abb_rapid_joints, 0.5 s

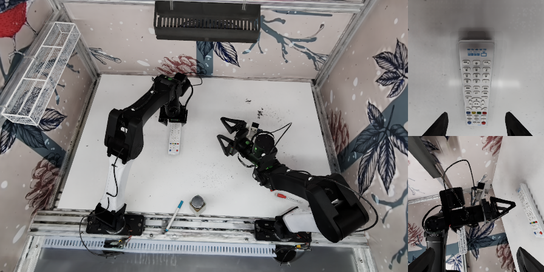R joints 29 79 23 51 -16 99, 316 -70 202, 68 72 -9, -19 6 -98, 89. L joints -24 131 116 -74 0 -25, 408 125 84, 0 2 -100, 1 -100 -2, 64. Camera -134 -8 945, 49 0 -87, 4 -100 2
T_ROB_R: MoveAbsJ [29.1,78.8,23.5,50.7,-16.5,98.6], vmax, fine, tool0;
T_ROB_R: g_MoveTo 88.8;
T_ROB_L: MoveAbsJ [-23.6,130.7,116.2,-74.4,-0.4,-24.6], vmax, fine, tool0;
T_ROB_L: g_MoveTo 63.7;

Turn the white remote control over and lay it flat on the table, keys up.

T_ROB_R: MoveAbsJ [29.1,79.1,23.4,49.7,-15.9,98.4], vmax, fine, tool0;
T_ROB_R: g_MoveTo 88.2;
T_ROB_L: MoveAbsJ [-23.7,129.4,115.7,-74.4,-0.5,-24.7], vmax, fine, tool0;
T_ROB_L: g_MoveTo 66.1;
